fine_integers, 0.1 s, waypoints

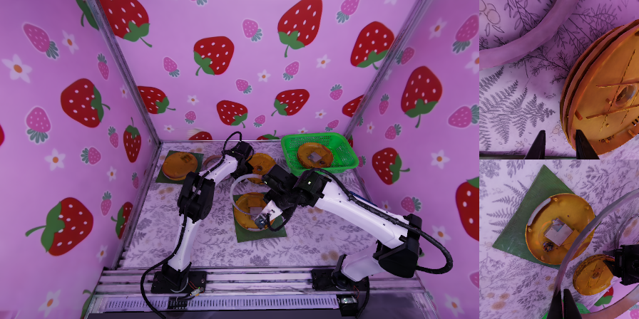R 206 -42 213, 24 25 -94, 66 67 34, 3. L 454 40 53, 27 -25 -93, 57 -73 36, 28. Camera -118 77 874, 64 -1 -77, -1 -100 0
20627,-4188,21340,11242,27493,4880,271,45389,3963,5301,26413,9258,2501,2761

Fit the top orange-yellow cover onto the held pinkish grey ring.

20693,-4155,21268,11255,27513,4780,76,46408,3535,5143,26323,9267,2942,2840
